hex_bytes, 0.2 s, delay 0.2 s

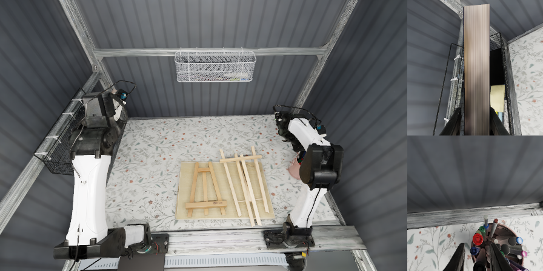R 500 695 500, 80 59 -6, -8 0 -100, 28. L -358 430 441, -55 41 72, 64 76 5, 27. Camera 876, -1 77 64, 100 1 0

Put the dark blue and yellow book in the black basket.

800800800800800800B367B97DD87B81470D83EFFF
